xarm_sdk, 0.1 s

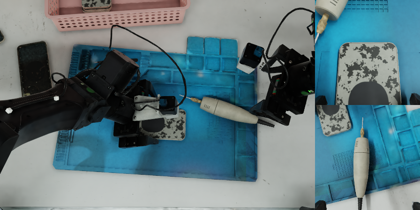R 270 -214 142, 15 46 -88, 94 -35 -2, 86. L 242 0 25, -2 -62 -78, -100 5 -2, 86. Camera -5 -6 859, 32 0 -95, 0 -100 0
right.set_servo_cartesian([269.8, -213.8, 142.2, -178.6, -28.9, 68.8])
right.set_gripper_position(839)
left.set_servo_cartesian([241.6, -0.2, 25.4, -178.6, -38.4, -93.9])
left.set_gripper_position(840)

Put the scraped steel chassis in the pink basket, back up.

right.set_servo_cartesian([269.7, -213.8, 142.2, -178.6, -28.9, 68.8])
right.set_gripper_position(848)
left.set_servo_cartesian([242.5, 0.3, 13.1, -180.7, -37.1, -92.6])
left.set_gripper_position(845)
